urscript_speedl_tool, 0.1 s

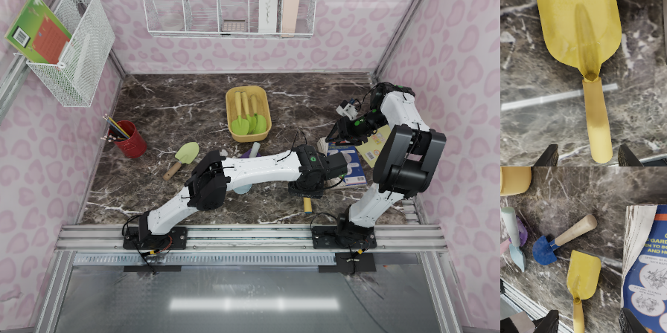R 277 747 479, -55 83 4, 83 55 5, 46. L 175 809 320, 14 98 10, 98 -12 -16, 44. Camera 877, -1 89 46, 100 1 0

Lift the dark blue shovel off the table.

speedl(in_tool([0.000, 0.000, 0.000, 0.00, 0.00, 0.00]), a=5) # right
rq_move(129) # right
speedl(in_tool([0.089, -0.097, -0.006, 0.05, -0.05, 0.67]), a=5) # left
rq_move(133) # left
